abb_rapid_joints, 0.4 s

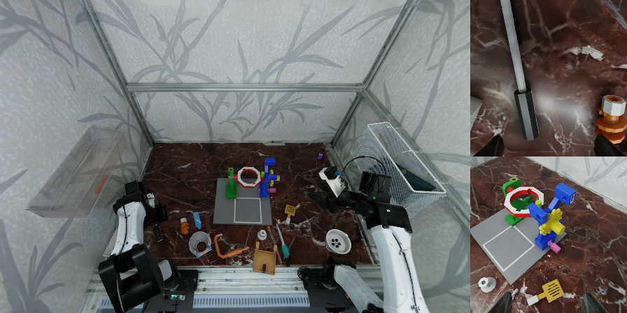R joints -12 51 60 -56 -42 -38, 241 -238 277, 63 56 -54, 67 -74 1, 58. L joints 26 71 49 -59 5 4, 205 385 97, 17 -1 -99, 35 -94 6, 72. Camera -111 61 894, 64 -1 -77, -1 -100 0
T_ROB_R: MoveAbsJ [-11.9,51.2,60.1,-56.1,-42.1,-38.1], vmax, fine, tool0;
T_ROB_R: g_MoveTo 57.7;
T_ROB_L: MoveAbsJ [25.7,71.2,49.4,-59.3,4.6,3.6], vmax, fine, tool0;
T_ROB_L: g_MoveTo 71.8;

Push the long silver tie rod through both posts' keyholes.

T_ROB_R: MoveAbsJ [-12.2,51.4,60.2,-57.0,-42.8,-38.8], vmax, fine, tool0;
T_ROB_R: g_MoveTo 57.9;
T_ROB_L: MoveAbsJ [28.7,72.5,44.1,-53.2,-0.5,0.4], vmax, fine, tool0;
